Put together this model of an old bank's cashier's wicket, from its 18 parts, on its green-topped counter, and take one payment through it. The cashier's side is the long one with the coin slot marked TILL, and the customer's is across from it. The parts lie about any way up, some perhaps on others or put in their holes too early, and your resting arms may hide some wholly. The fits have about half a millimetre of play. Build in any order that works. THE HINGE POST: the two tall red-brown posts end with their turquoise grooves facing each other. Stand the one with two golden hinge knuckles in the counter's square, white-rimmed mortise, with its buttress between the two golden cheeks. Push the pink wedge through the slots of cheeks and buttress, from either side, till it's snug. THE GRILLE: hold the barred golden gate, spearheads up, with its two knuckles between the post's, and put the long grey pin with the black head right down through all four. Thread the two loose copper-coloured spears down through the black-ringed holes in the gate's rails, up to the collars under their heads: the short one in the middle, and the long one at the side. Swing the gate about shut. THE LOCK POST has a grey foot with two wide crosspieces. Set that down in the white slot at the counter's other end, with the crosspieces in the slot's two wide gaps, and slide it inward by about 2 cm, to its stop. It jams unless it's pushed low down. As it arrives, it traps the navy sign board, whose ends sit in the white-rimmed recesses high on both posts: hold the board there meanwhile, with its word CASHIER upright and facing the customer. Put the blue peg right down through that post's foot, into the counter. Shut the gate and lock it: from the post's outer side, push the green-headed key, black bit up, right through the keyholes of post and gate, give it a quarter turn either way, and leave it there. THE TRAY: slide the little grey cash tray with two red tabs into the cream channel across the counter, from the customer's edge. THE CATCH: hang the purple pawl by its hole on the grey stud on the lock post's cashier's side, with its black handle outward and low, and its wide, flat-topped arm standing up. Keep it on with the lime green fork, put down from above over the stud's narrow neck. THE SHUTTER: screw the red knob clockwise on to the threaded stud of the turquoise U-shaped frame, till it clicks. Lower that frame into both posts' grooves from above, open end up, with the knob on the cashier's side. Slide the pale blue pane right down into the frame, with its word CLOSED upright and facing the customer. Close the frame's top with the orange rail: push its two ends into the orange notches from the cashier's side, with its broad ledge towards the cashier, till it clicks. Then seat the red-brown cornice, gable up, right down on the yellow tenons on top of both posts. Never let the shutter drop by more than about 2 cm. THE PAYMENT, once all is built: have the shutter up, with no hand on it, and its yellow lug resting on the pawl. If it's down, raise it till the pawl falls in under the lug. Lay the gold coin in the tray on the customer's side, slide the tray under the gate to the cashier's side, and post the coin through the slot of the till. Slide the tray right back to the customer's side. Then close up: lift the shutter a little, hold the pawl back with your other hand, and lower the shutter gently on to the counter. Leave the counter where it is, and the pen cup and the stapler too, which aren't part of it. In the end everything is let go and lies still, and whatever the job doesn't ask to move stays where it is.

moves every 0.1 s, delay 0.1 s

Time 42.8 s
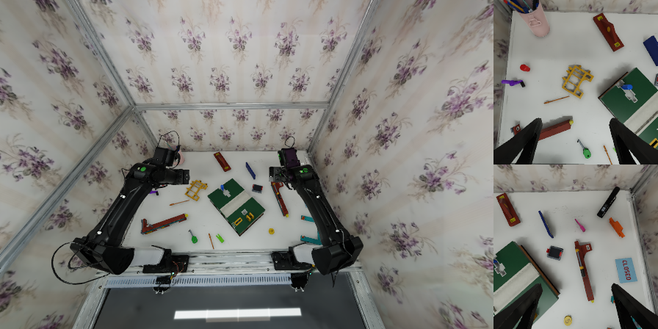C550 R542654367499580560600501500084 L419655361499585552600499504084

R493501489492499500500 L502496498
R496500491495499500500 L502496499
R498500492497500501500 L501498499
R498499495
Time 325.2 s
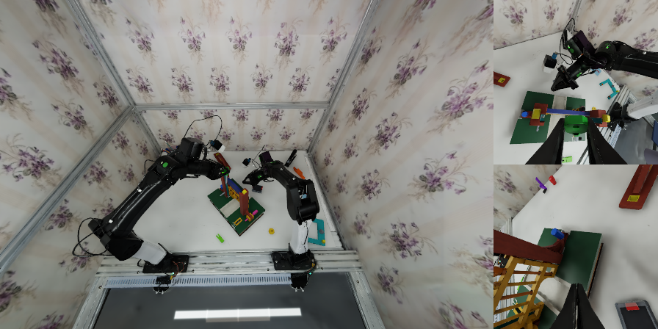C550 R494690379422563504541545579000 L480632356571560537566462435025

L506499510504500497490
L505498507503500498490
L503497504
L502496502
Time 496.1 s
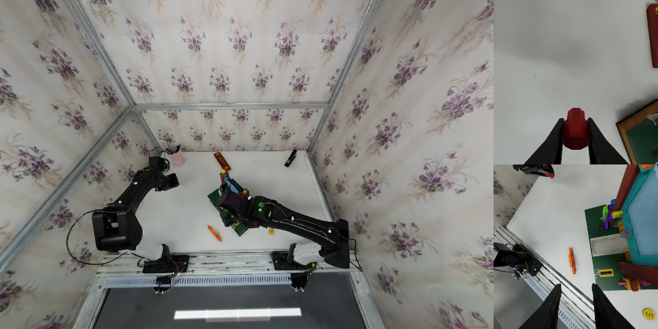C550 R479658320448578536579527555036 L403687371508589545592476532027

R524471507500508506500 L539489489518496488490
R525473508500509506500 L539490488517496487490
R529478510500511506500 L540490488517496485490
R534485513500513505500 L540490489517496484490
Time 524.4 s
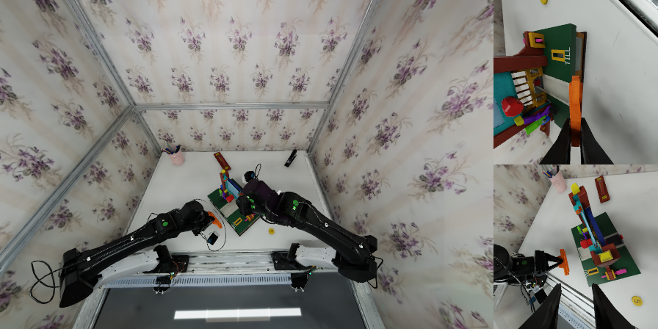C550 R494644326447569549584536540036 L459687323549577540445563446009

L522443523525501474492
L522440523525501473492
L520438523526500473492
L519436521527500473492
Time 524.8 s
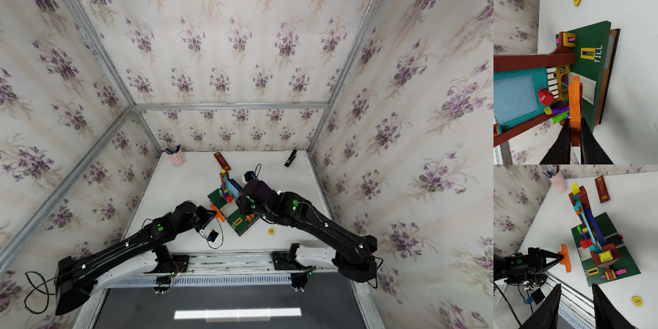C550 R494644326447569549584536540036 L463680328561560552457580458009

L518433520528501472492
L516432520529500472492
L513431518529499472492
L512430515530500472492
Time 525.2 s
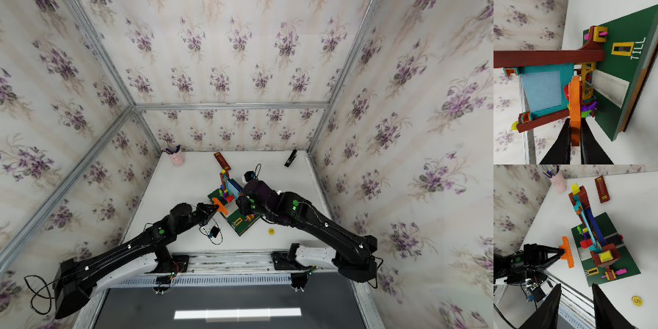C550 R494644326447569549584536540036 L466673334569538562472592474009

L511435515527499474492
L510438515525499476492
L512443513520500480492
L511449511516500484492
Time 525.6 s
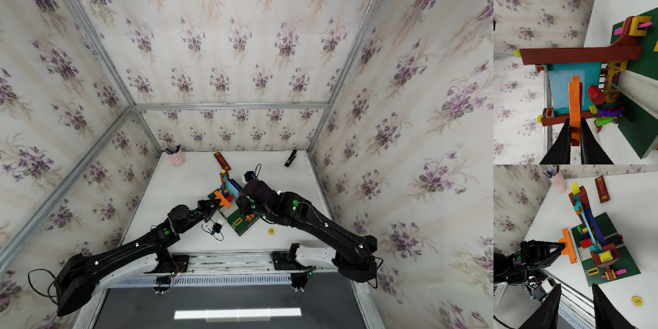C550 R494644326447569549584536540036 L470667338572517567486598490009

L510454508513500486492
L507453505512500487492
L507455505511500488492
L508455505511500489492
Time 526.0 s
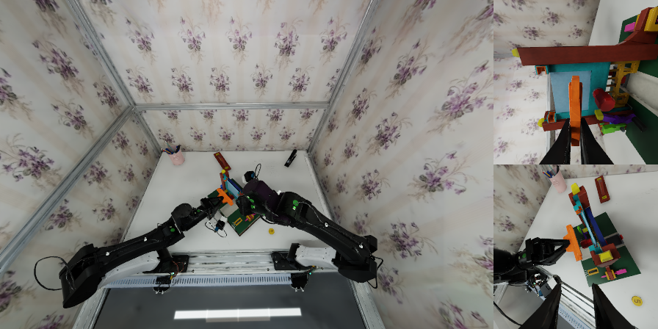C550 R494644326447569549584536540036 L472666341573513567489599493009

L509456507510500489492
L510455507510500489492
L509454506510501488492
L507454504510501488492
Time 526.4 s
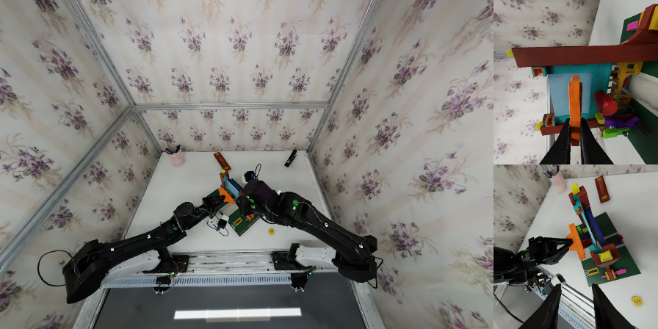C550 R494644326447569549584536540036 L474667343573513567488599493009

L505454502510501489492
L504454502510500489492
L504455502510500489492
L503461501509500490492
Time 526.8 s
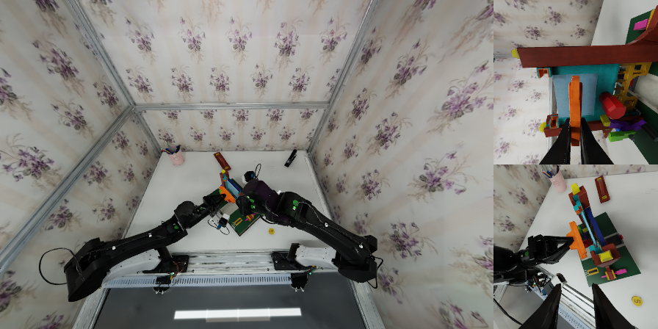C550 R494644326447569549584536540036 L475663344573510568491599496009

L501474499506500493492
L500486499503500496492
L500494499
hold
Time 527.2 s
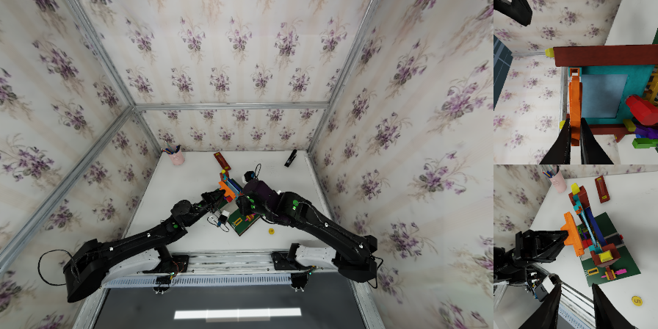C550 R494644326447569549584536540036 L475655344573500568498600502009

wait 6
L501502501
L502502501
L502502501
L503503502
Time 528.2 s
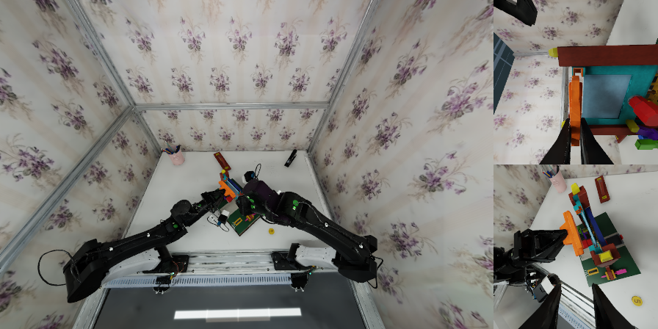C550 R494644326447569549584536540036 L475654344573499568499600503009

L504504502
L504505502
L503503501
L503502500
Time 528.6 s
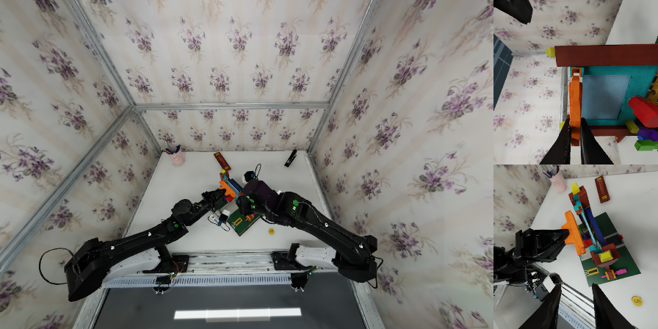C550 R494644326447569549584536540036 L476655345573500568498600502009

L503501500
L503501500
hold
hold
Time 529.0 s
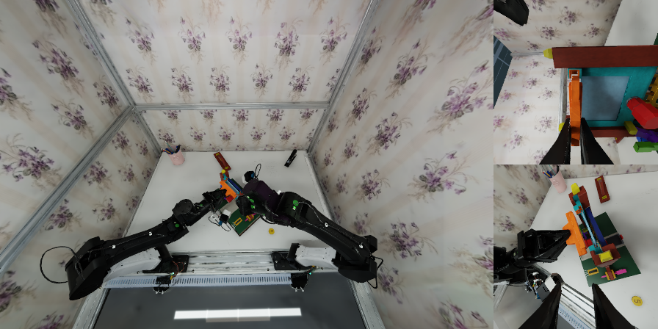C550 R494644326447569549584536540036 L476656345573501568498600502009

hold
hold
hold
hold
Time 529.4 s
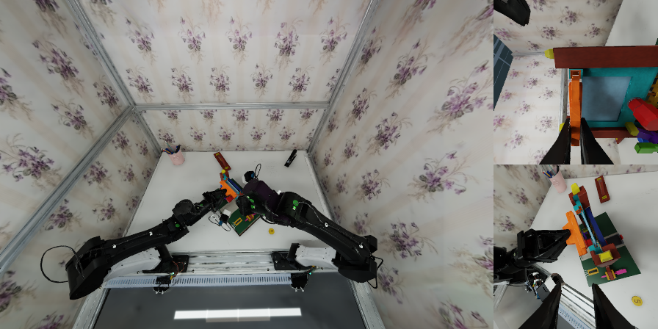C550 R494644326447569549584536540036 L477655345573500568498600502009

hold
L501500500
L502500501
L502500501
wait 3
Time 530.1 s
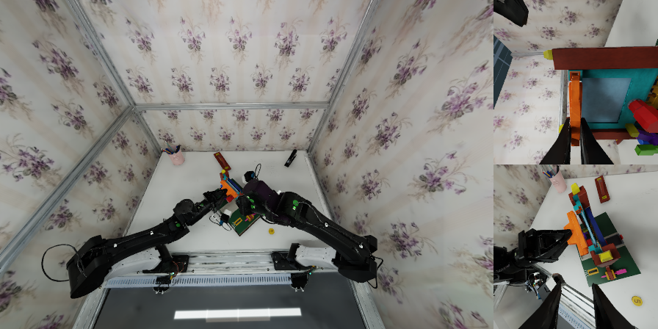C550 R494644326447569549584536540036 L477656345573500568498600502009

hold
L501500501
L501499501
L502499502
L502499501
L502500502
L502501502
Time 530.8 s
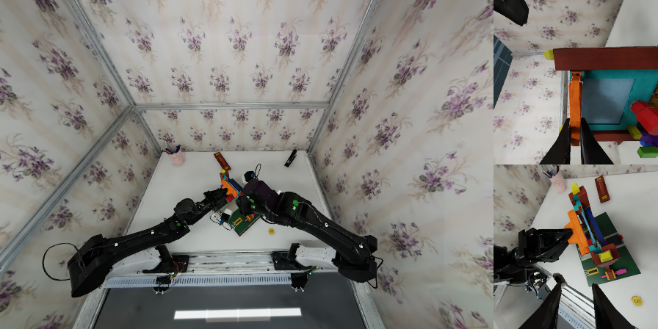C550 R494644326447569549584536540036 L478655345573500568498600502009

L502501502
L502500502
hold
hold
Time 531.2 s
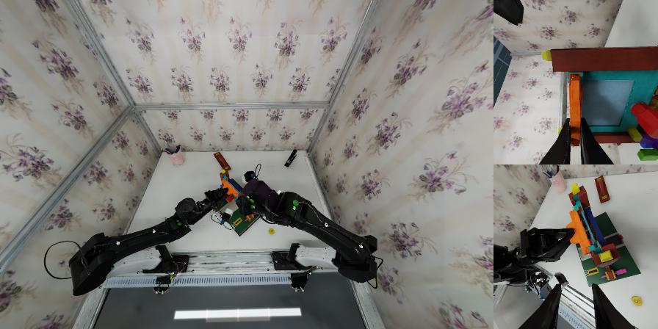C550 R494644326447569549584536540036 L479655346573500568498600502009

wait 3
L501501501
L503501503
L504500504
L504500504
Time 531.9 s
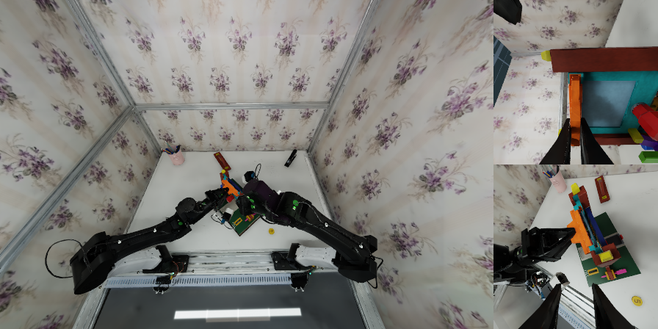C550 R494644326447569549584536540036 L479655347573500568498600502009

L504500504
L504500504
L504501504
L504501504
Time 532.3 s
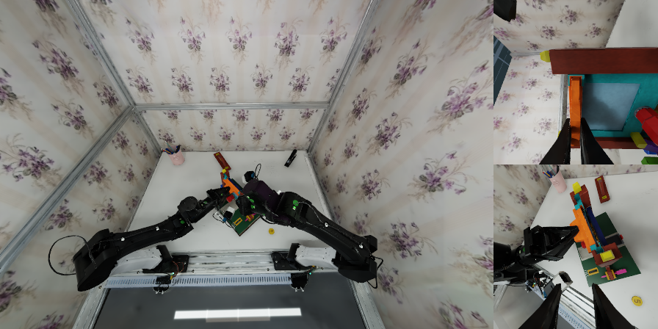C550 R494644326447569549584536540036 L480655348573500568499600502009

L504501504
L504501504
L502501503
L501501501
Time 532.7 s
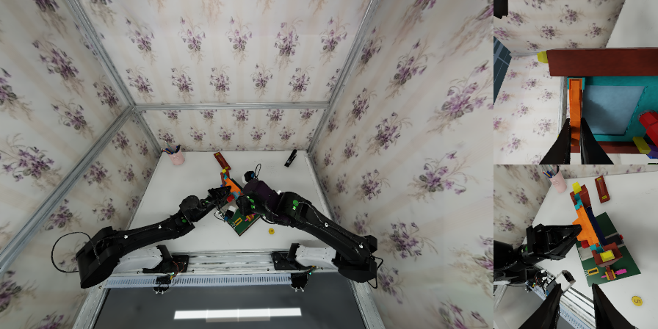C550 R494644326447569549584536540036 L482655349573500568499600502009

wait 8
L501501501501501501492
L502501502
L502501502501502501492
L502501501
L502500501
L502501500
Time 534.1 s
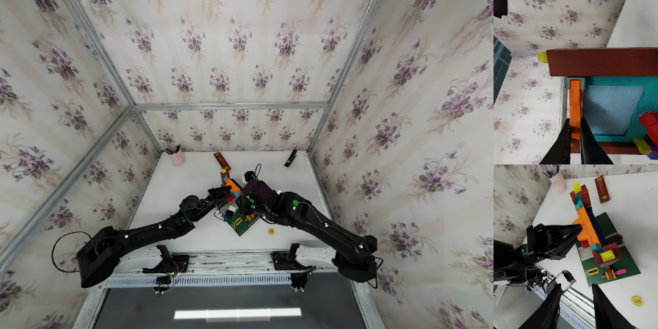C550 R494644326447569549584536540036 L482655349574499568499600502009

L502501500
L502501500
L502501500
L502501500
L502501500
L502501500
L502501500
L502500500
L502501500
L502501500
R503488509504500502500 L501501500
R506475517508501505500 L499500499
R508464524511501507500 L498500498
R506457526514500509500 L498500498500501501528
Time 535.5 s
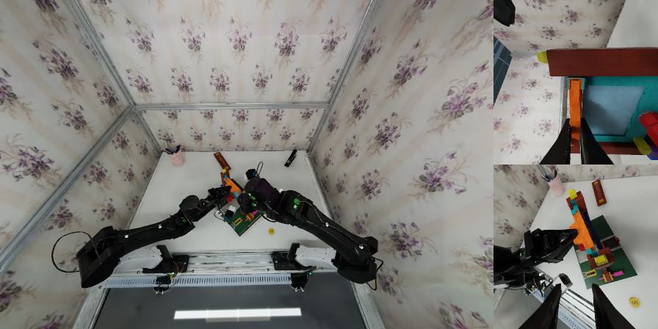C550 R496642329448568552585536538036 L482655349574499568499600502009

R505455527515499509500 L498501499500501501528
R504456527516499508500 L498501499500501501520
R501459531516498506500 L498501498
R498463535517498505500 L498501498
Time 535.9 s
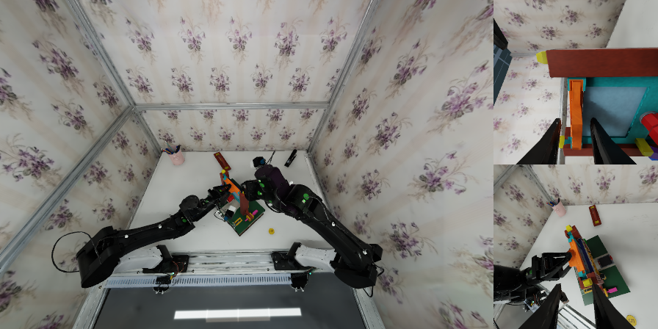C550 R500631339446557562584538539036 L482655349574499568499600502036

R495468539516498503500 L498501499
R492477542515498502500 L493501494
R489481544515498501500 L489502490
R489483544514497501500 L486503486500500500500
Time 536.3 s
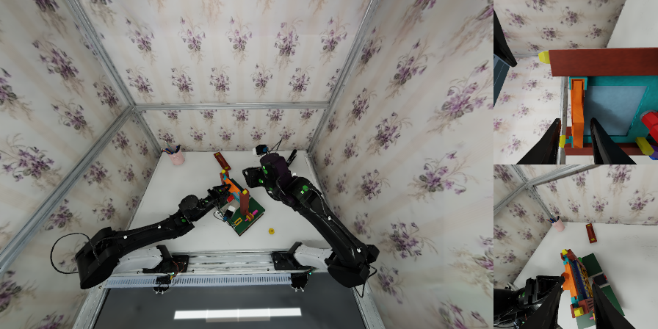C550 R501625351447548570585534541036 L481654348574498567500600503036

R488488545514497501500 L485511485
R489491546513497500500 L485514485498499503500
R488493544513497500500 L485513486498499502500
R489499544511497499500 L486517486498499503500
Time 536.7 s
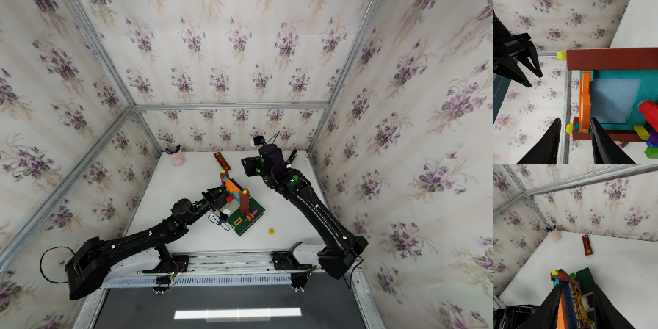C550 R499625368448542575586528543036 L476651343574495567502600505036

R489503544511497499500 L487522488497499503500
R490506544510497498500 L488526489497499504500
R491511543509497498500 L488526489497499504500
R491515542508497498500 L487525488497499503500
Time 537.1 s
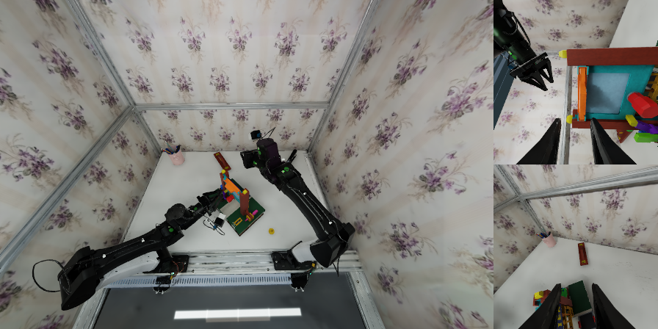C550 R497629381450538578586523545036 L471654340574495567501600505036

R492517541508497497500 L487524488497499503500
R491519540508496497500 L491521492497499503500
R491521539507496497500 L496518496497499503500
R491523538507496497500 L499517499497499503500
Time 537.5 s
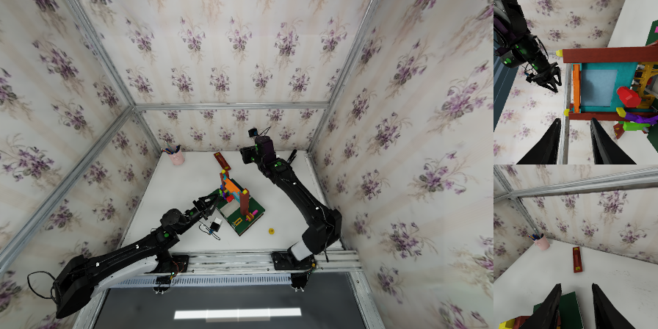C550 R496636394451537579587518546036 L468656337574495567502600506036

R490525537506496497500 L500517500497499503500
R489527535506496497500 L500516500497499503500
R489528534505496497500 L500515499497499503500
R487529532505495497500 L500512499498499502500
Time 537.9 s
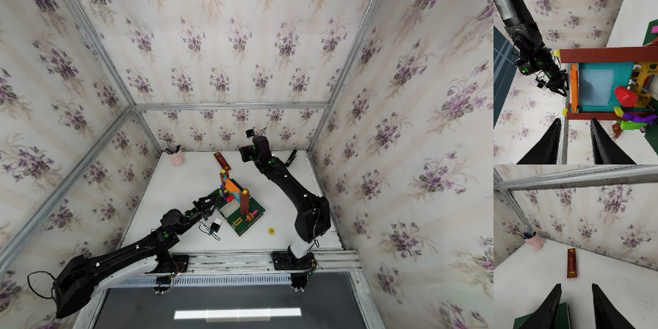C550 R494645403451537579587515547036 L468657337574497567501600505036

R486529531505495497500 L500507500
R485527530505495497500 L499503501
R482526527505494497500
R479523526506494498500
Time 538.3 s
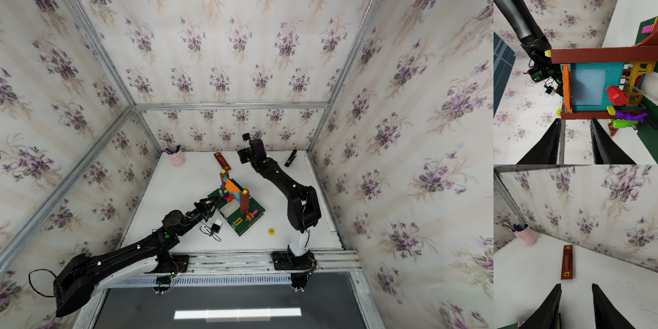C550 R490660413450541577586510550036 L468660336574499568499600503036

R477522524506494498500
R475523522505493498500
R475526520505493498500
R473527518504493498500
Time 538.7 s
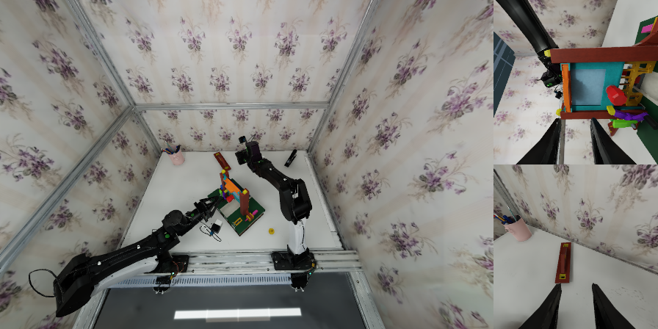C550 R487669419450542576585507552036 L468660336574499568499600503036

R470529514504493498500
R467530511503492498500
R466530509503492498500
R467531507503492498500
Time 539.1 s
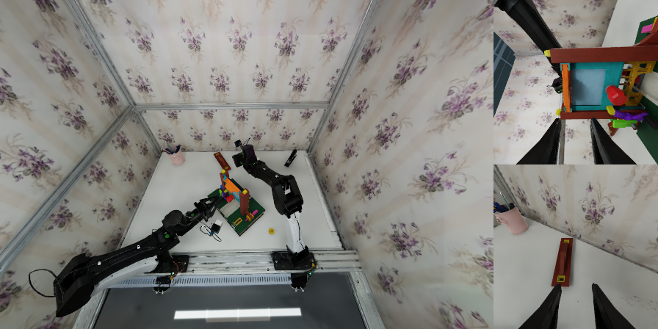C550 R480681423448544573583504556036 L468660336574499568499600503036

R467533506502492498500
R469533505502492498500
R475522503502494499500
R478518503503495499500
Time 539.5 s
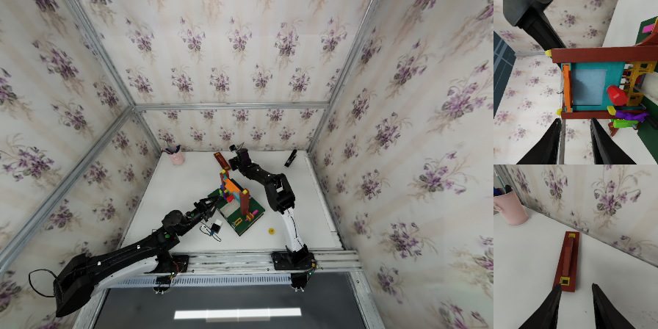C550 R473694425446547570580502560036 L468660336574499568499600503036

R479514504503495500500
R479514506504495500500
R481517504502496500500
R484516502501496500500
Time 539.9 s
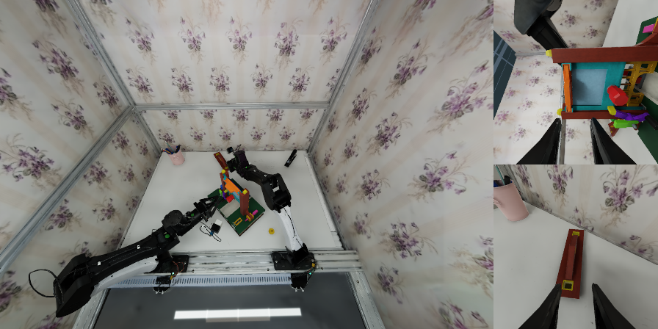C550 R469697426445547569579501562036 L468660336574499568499600503036

R486512502502496500500
R487508504502497501500
R487508504502497501500
R486509505502497501500
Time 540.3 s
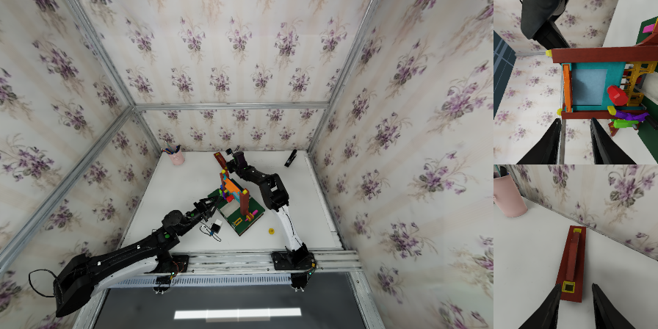C550 R468701427445547569578501562036 L468660336574499568499600503036

R486511504502497501500
R486512503502497501500
R488510501501497500500
R489506500501497500500
